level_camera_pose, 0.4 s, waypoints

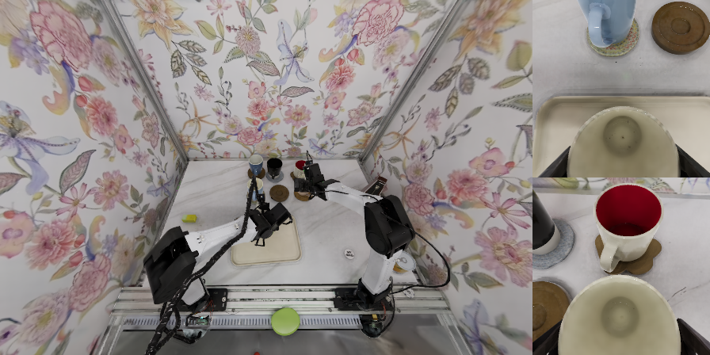R 206 701 547, -1 73 69, 100 -2 3, 94. L -19 696 339, -7 81 58, 99 2 10, 80. Camera 793, 0 77 64, 100 0 0
R551675387499573569600498503094 L495674335493581558599502510080

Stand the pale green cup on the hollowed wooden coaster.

R553669379500573568600498503095 L500659340493581558599500511059
